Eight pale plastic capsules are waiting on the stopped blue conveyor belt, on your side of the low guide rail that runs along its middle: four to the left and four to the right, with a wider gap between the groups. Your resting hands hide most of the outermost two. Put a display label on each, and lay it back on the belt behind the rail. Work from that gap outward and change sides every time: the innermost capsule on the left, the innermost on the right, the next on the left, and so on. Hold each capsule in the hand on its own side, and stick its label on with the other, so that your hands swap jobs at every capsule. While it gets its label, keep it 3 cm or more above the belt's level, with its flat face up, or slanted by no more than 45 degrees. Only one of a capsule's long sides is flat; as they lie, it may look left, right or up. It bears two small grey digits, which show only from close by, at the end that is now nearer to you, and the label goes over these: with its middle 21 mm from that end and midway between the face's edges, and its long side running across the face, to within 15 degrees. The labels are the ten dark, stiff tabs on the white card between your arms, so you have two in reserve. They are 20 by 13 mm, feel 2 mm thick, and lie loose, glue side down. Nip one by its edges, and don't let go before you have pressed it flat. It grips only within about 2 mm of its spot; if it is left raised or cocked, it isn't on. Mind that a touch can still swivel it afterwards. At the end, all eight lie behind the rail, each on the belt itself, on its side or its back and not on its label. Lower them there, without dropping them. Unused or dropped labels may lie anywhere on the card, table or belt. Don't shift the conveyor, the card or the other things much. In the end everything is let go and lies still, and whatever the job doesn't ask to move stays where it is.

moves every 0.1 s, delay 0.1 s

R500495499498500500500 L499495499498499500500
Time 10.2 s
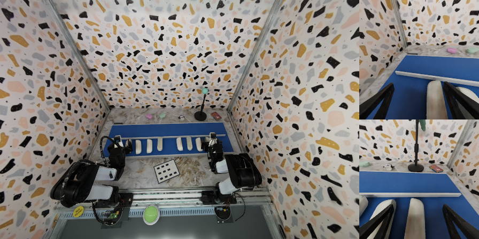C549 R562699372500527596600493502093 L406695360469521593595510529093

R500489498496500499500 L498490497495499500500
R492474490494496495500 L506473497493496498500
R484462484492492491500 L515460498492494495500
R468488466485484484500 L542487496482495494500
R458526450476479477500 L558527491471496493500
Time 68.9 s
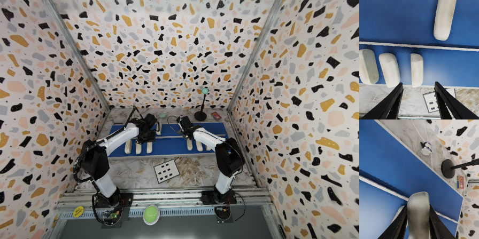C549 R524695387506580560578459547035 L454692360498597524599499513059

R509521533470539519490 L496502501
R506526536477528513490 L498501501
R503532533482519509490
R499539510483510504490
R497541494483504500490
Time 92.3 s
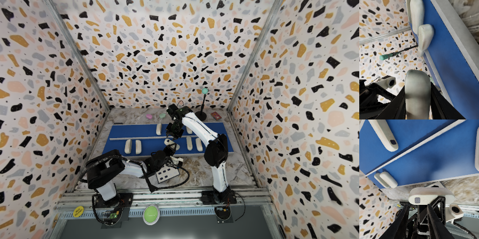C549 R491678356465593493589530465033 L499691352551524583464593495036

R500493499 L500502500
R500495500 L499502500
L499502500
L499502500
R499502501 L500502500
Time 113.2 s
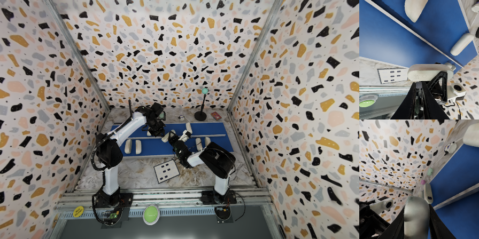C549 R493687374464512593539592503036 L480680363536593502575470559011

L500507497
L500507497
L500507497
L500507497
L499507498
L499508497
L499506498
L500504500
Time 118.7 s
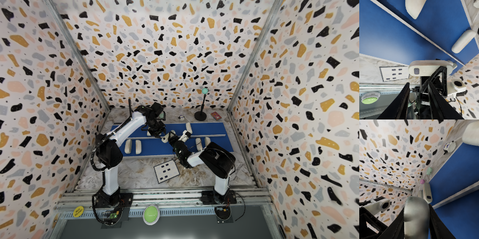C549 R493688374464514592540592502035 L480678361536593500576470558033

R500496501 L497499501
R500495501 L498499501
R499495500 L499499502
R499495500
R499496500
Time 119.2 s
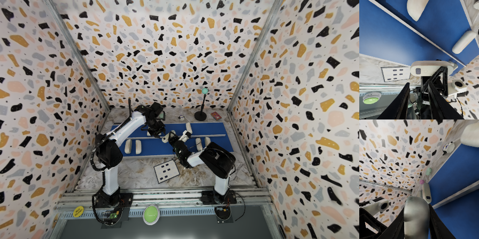C549 R493688374465514593540592502035 L479678361535594501577471557033

R500497501
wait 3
L493496500
L484492501501501500500
R504505504496495494490 L462498504507506507500
R509511508492490487490 L444504506513512514500
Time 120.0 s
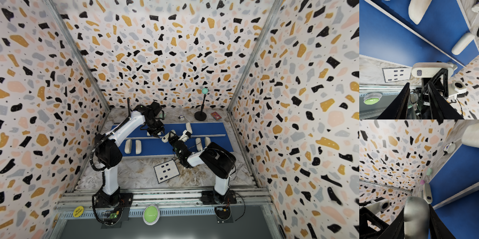C549 R493687374465513593540592502035 L476677362534594502577471557033

R528524515480480470490 L432517506518518523500
R543538519470471456490 L428529509522522529500
R558545515461463447490 L431535508521523530525
R563554504453457443490 L433536507519522529525
R563554500452456444490 L442529504515516524514
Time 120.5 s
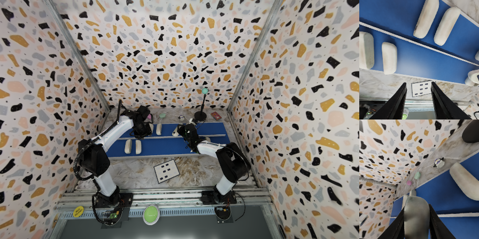C549 R510685389461543582570571496035 L451684361511598515592485536051

R569550503452456445490 L450524500511512519500
R572557514454463452490 L465517498507507513500
R576562519458470459490 L476514497504504508500
R558570513464479472490 L487510500503503505500
R536575502469486482490 L493508501502502503500
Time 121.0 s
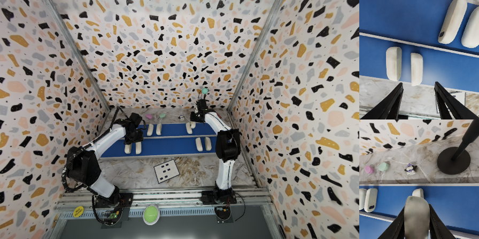C549 R535689412477583551597523507035 L435691358495597523597499524058

R514570488473491490490 L496507501501501503500
R501560484478493495490 L497507501
R500546480482496497490 L497507500
R499536483485498498490 L497507500
R499528485488499499490 L498506499
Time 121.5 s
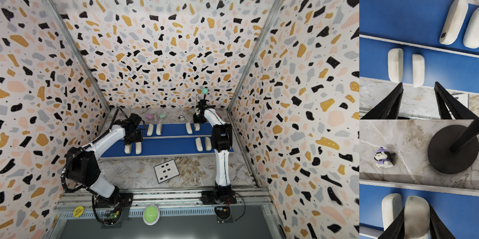C549 R542705415484593533598513513035 L434691358494597524597500523058

R499526485489499500490 L499504500
R498526483488499500490 L500502500
R498526483488499500490
R499526483488499500490
R499527483489499500490
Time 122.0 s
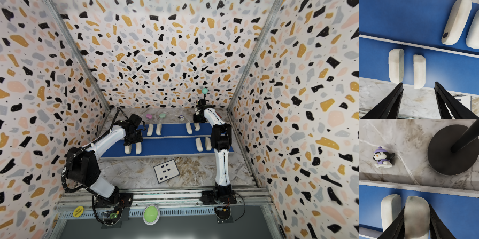C549 R542706415484593532598512513035 L433692358493597525597501523059

R499524484490500500490
R499516487493500500490
R498509490495500500490
R498506493497500501490
R499504496
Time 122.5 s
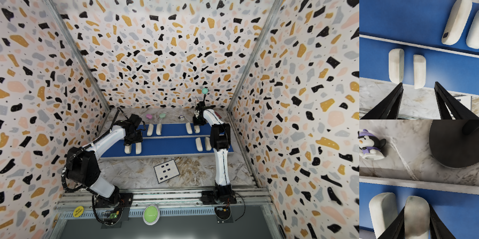C549 R542711412485596525598512512035 L433692358493597525597501523059

R499503498
hold
hold
hold
R501502501 L501512504499500504500
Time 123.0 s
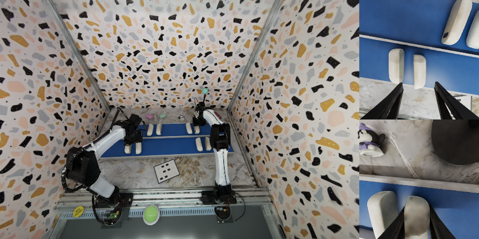C549 R542712411484596523598513513035 L433692358493597525597501523059

R501503501 L502522507498501509500
R501502501500500500517 L501534512497501511500
R501502502501500500517 L500541514497501511500
R501502502501500500514 L497537513499499508500
R502502502 L496530513502499505500
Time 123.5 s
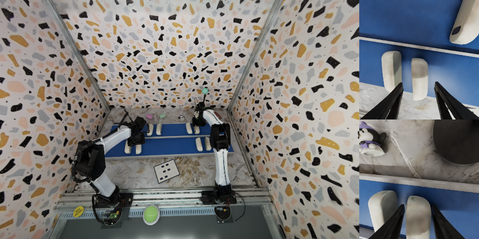C549 R541712410483596523598514513051 L433702360484597520597512521059

R503492501503501499500 L497521512503499502500
R504482500505502499500 L498517511503500501500
R506470499508502499500 L498513509
R506457497510502500500 L498512507
R507446499512502500500 L498508505
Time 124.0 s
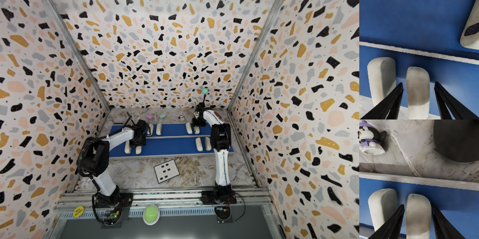C549 R541712409483596523598514513051 L433709362482596522597513521059

R506437504515503500500 L497506504
R500443498515499499500 L497505502500499501489
R496454489513496498500 L497505502499499501489
R482473466508487495500 L497505501499499501482
R466485450506478492500 L497505501499499501488
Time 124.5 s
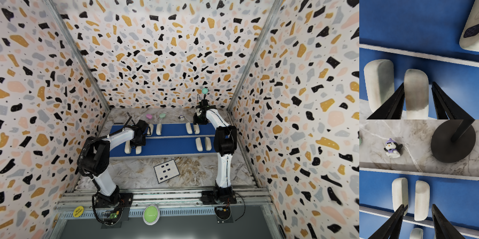C549 R541698404482593531598514515051 L433710363482596522597513521045

R456492437505471490500 L497503501499499501476
R453493435505469490500 L498502501500500501482
R457494435505465489475 L498493499499500501484
R460496434504462488475 L497484497498500501484
R464498433503455487487 L497462497498500501484
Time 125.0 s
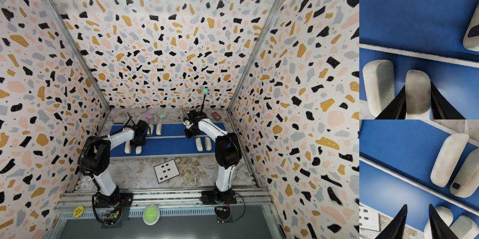C549 R523701374481596520585506552034 L432711363482596521597514521036

R467498432501449486500 L498441498
R472497435500446485500 L500437502
R474496437500444485500 L500444500503500500490
R475496439500443485500 L498463494
R475496439500442486500 L497477492
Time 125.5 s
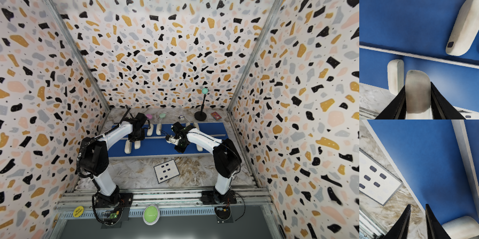C549 R506703346486599507535498594027 L433697365481596521597514522036

R465497448503447490500 L498483494
R453497457506453495500 L500482497
R462510471505465496500 L501482499
R476523480503475495500 L501482500503500499490
R494529489501484493500 L501483501503500499490
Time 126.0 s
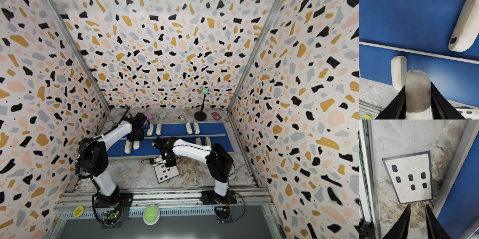C549 R490705324492600501472497596027 L432695363480596519596516521036

R504529494500490493500 L501488501
R507522496500493494500 L501495499
R507516497500495494500
R505508499501496496500 L500502499
R504504500501497497500
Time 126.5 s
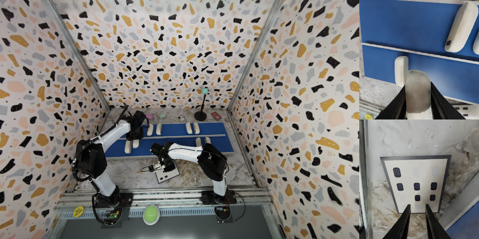C549 R489714321498600499463500593027 L432691364481596521597515522036

R505502501502498497500
R505502501501498497500
R505502501501498497500
R505502501501498497500
R505502500501499497500
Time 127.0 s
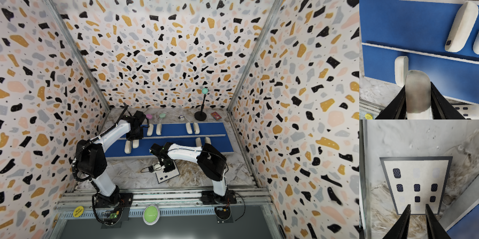C549 R489714321498600499462500592027 L432691364481596521597515522036

R505502500
R504501499
R504501499
R503501499
hold
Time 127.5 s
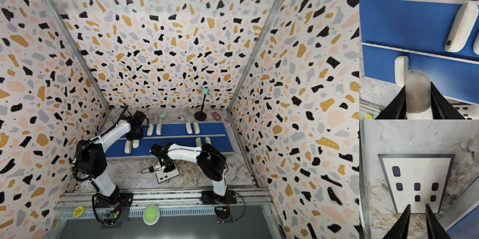C549 R490715322500600500461500592027 L432691364481596521596515522036

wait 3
R500504500500499500500
R500508501
R500512501
R497513502
R495509503
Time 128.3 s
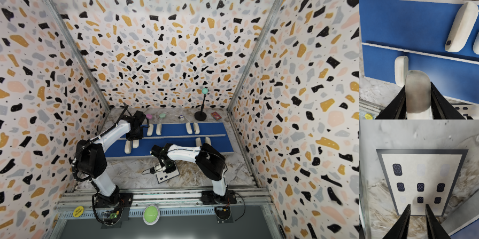C549 R492718321503600499460502592027 L432691364481596521596515522036

R494505504502499503500
R494503504502499503500
R495503503502500503500
R495503503
R495504503
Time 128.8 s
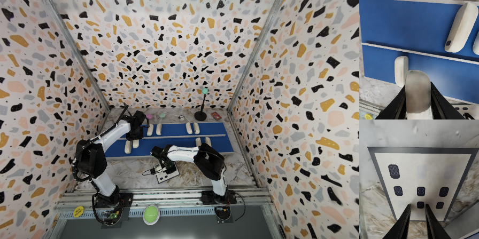C549 R492720321502600499460502591027 L432691364481596521596514522036

R494502503
R495502503
R495502503
R495502503
R495502503
R496502502
R496502502
R496502502
R496502502501500501481 L501500502502505502490
R496502502501500501481 L503499503504510503490
R497502501500500501491 L505497507510522508490
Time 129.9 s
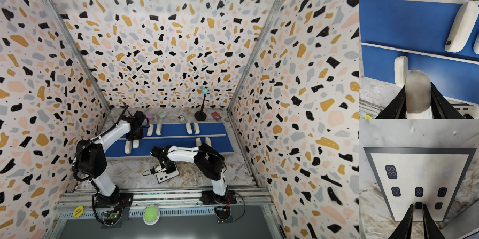C549 R492720321501600500460500591014 L432692364481596521597515521036

R498502501 L509490511515533512490
R498493501 L514482515521541514490
R498485501 L517475520524546516490
R498478501 L519474522526548517490
R497470502 L521473523527550518490
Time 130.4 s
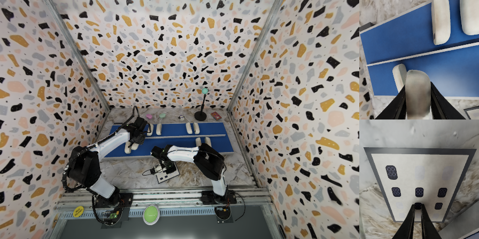C549 R491720321501600500459500591011 L435694363482590541595527483036

R503461504499506501500 L523473521527550518490
R510454506497511500500 L525472519527549517490
R525441516493529500500 L527472516526548515490
R538428528489546501500 L529473512526548514490
R539421539488561505500 L520469514527540514490
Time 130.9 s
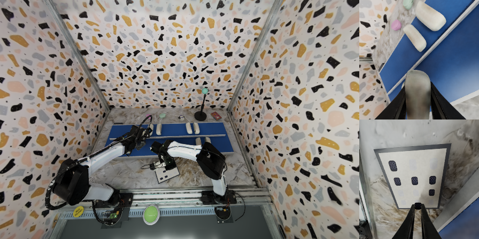C549 R493711326502600497472504596011 L439693363496577564564551443036

R534421541487568506500 L510465517530531514490
R520436525485569506500 L518459518533524514490
R508452510482569505500 L527456517536520514490
R501469501479568504500 L549457509537522514490
R496476502478567503500 L566458502537525513490
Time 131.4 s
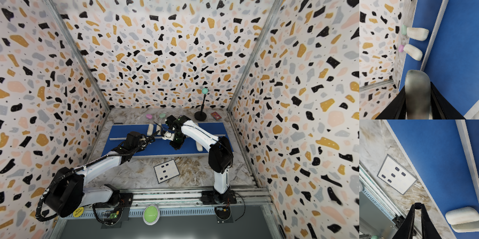C549 R501689344487599490551515585011 L444692363508561579527575439036

R493475509480566504500 L574460497537525513490
R493471516483566505500 L574462496536524512490
R492470518485563506500 L572469494534523513490
R491470519486561507500 L570471492533522512490
R491473519488555507500 L568476490530522511490
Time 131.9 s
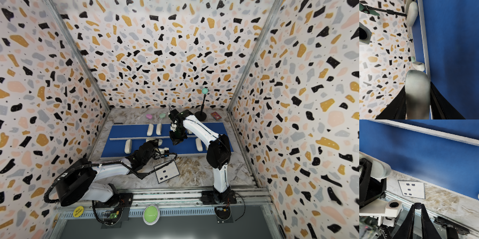C549 R499684350475596486594528521011 L472691358529541586487591461036

R491475519490551506500 L566481488527521510490
R484479513493539506500 L557483491522517506490
R477481508496528506500 L551481494518514502490
R477484503498517505500 L540473501515509497490
R479486499499510505500 L532469504513506493490
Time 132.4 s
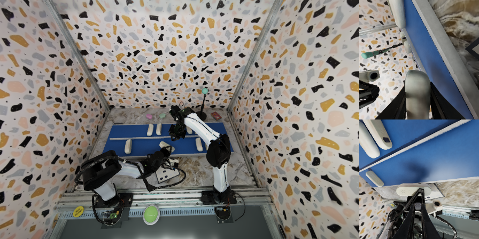C549 R495680355468594492591529471011 L492699351544536582458589483036

R486486499500505505500 L523469505510504492490
R492485501501504504500 L517471505509502491490
R495485502501503504500 L515471505508502491490
R496485502502502504500 L515471505507502490490
R497484502502502504500 L514472505507501491490
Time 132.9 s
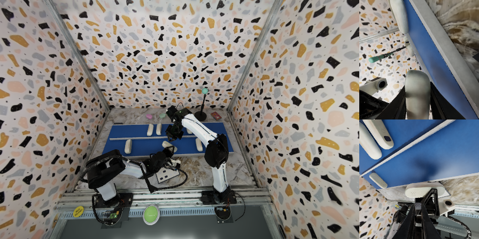C549 R491681354467594492589528465011 L495698351546533582456589489036

R497484502502501504500 L514473504506501491490
R497485501502501504500 L513475504506501491490
R499489499 L509482503504501493490
R500493497 L504490502503501496490
R501494498 L502495501
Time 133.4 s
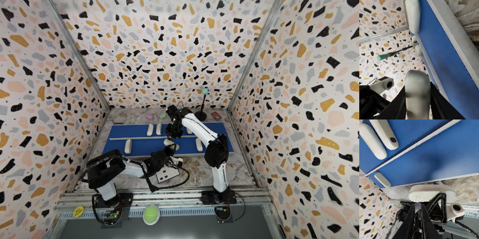C549 R490679355464593493588531465011 L499692352549526583463593494036

R501494498 L501498500
R502495498
R502495498
R502496499
hold
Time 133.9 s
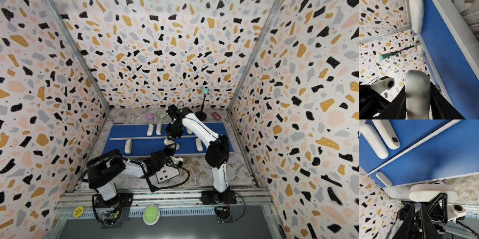C549 R490677355463593494588533465011 L499691352550524584464593495035

R501503499
R500503499
R500503500
R500503500
R501503500
R500503500
R500503500
R500503500
R500503500
R500503500
R499503500
R499504501
R498505501
R497507501
R497507501
R497506503
R497505503
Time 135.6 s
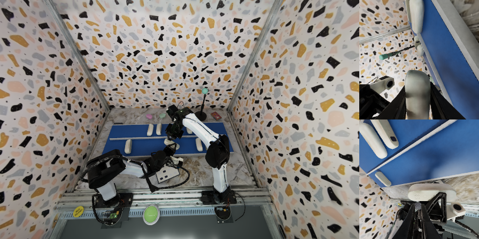C549 R490678354464593493588532464011 L499691352550524583464593495035

R496505503
R496505503
R496503503
R496503503
R496504503
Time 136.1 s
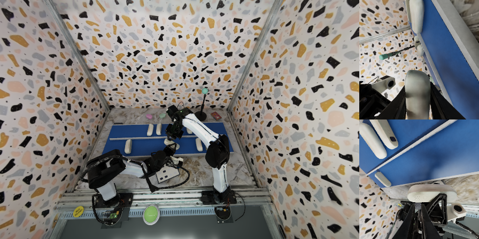C549 R490678354463593493588532464011 L499691352550524583464593495035

R496504503
R497504502
R498505502
R499506501
R499506501
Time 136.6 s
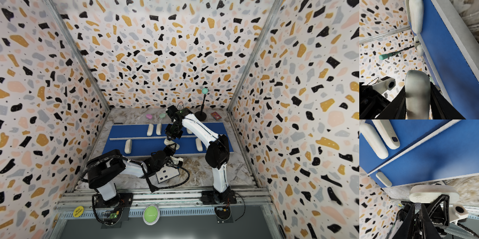C549 R489679355463593494588533465011 L499691352550524583464593495035

R499506500
R498506500
R497507500
R497508501
R497508501
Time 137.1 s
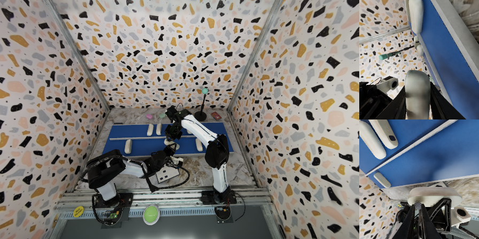C549 R488681355463593493588532464011 L499691352550524583463593495035

R497508501
R497508501
R498505501
R499503501
R499502501 L500498500
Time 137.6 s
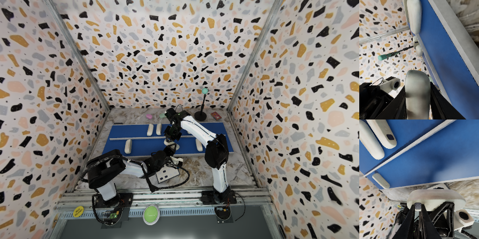C549 R487683354463593493588532464011 L499692352550525583463593494035

R499502501 L500498500
R499502501 L500498500
R499502501 L500498501
R499502501 L500498500
R499502501 L500498500
R499502501 L500498500
L500497501
L501497501
L501497500
L501497500
L501497500
L501497501
L501497501
L501497500
L501497500
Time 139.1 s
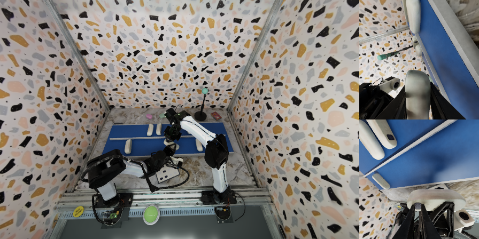C549 R487684355463593494588533464011 L499692352549525583463593494035

L501497500
L501497500
L501497500
R500500500500500500511 L501497500
R500500500500500500511 L501497500
R501500500500500499508 L501497500
R503501498 L500497500
R503501498 L500497500
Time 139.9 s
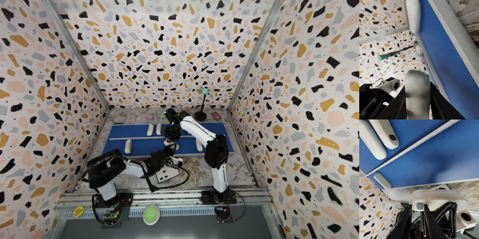C549 R486683355462592494587534465021 L499693352549525583463593494035

R503501498 L500497500
R506492499499500499512 L500497500
R510483499499500499512 L500497500
R514476499499500498507 L500497501
R516470497
R514475498 L498505500498499502490
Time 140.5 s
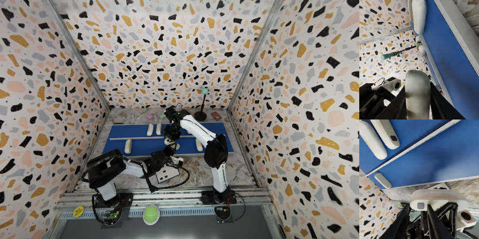C549 R487681355464593494588532464033 L500690352551521583466594497035

R511481499 L497509500497499504490
R508488498 L497509500497499504490
R505489498 L497509500497499504490
R503488500501499503500 L498508500497499503490
R503488501502499503500 L498505500498499502490
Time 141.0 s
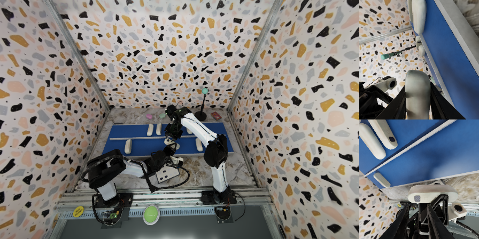C549 R490678355466594492588529464034 L500691352551523583464593496035

R502488501502499503500 L499502500
R500489500502499503500
R499490499501499503500 L501498500
R499491498 L501498500
R499493498 L501498500
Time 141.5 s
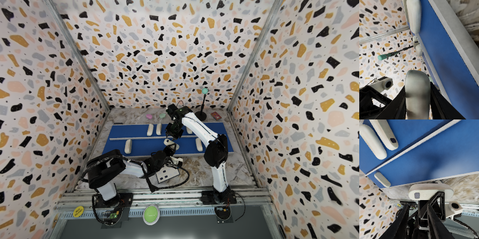C549 R490677355465593493589530465034 L499692352549525583463593494035

R500494499 L501498500
R500495499 L501498500
R501496499 L501498500
R500497500
hold
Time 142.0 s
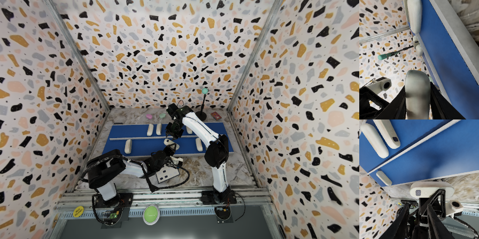C549 R490675355464593493588532465034 L499692352549525583463593494035

hold
R500502500
R500502501
R500502501
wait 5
R509498501501499499500
R518494502
R542501510508493495500 L493501504496495496490
R562509515515487490500 L485503509492491493490
R579521522522481483500 L466509520482479486490
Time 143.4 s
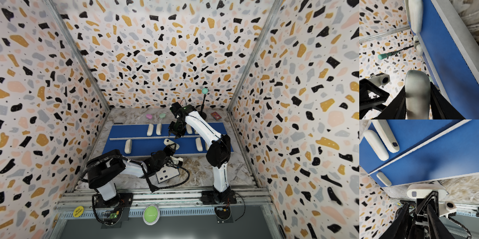C549 R497675357465593495589532467034 L499691353549524584465594493035

R584530531528477479500 L449518528472469481490
R581533533530474475525 L433525534464459477490
R578533532530474473525 L425532532459455475490
R566527522525478477513 L424537524456454475490
R557523514519483480500 L423541517453454475490
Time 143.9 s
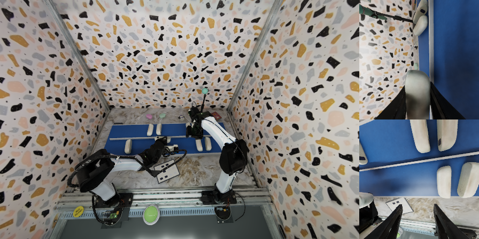C549 R530687364486598513599515495058 L481690365524539589505591458036

R540516507512490486500 L426539512453454475490
R527513503508494490500 L430535507453455474490
R514508503505496494500 L434529510458453473490
R508505502504498496500 L436528514460452473490
R505503503503499497500 L442540511459452476490
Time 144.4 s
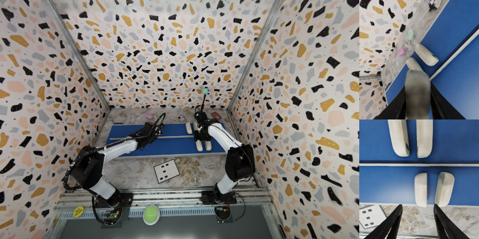C549 R542692365496597523600503507058 L456689379499568573567555450036

R505503501502500497500 L448549505457453477490
R504503500502500497500 L454549511462458480490
R504504500 L456545520467462483490
R504503500 L462546521474471489490
R502501501 L469550518478480494490
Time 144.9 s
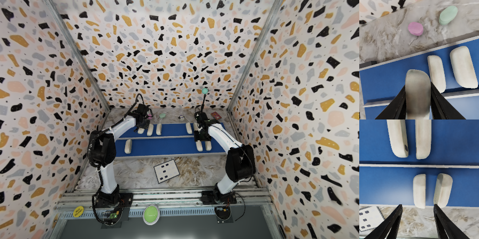C549 R543693365497597524600501508058 L437693398490587547598518487036

L482556499478489498490
L491558487478495500490
L495550480480498501490
L495540480482500502490
L496530481485500502490
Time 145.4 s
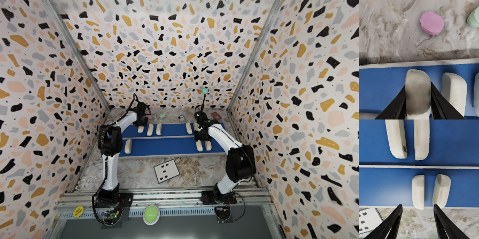C549 R544693365499597526600499508058 L432705405488593536599513500036

L495526482487500501490
L494526480487500501490
L494526480487500502490
L495526480487501502490
L495526480487500502490
L495524481488500502490
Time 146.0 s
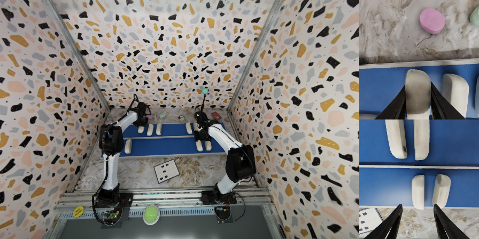C549 R544693365499597526600499508058 L432706405488593534599513500036

L497519484490501501490
L498510489494501501490
L498504494497501500490
L498503494
L498503494
L498503495
L498503495
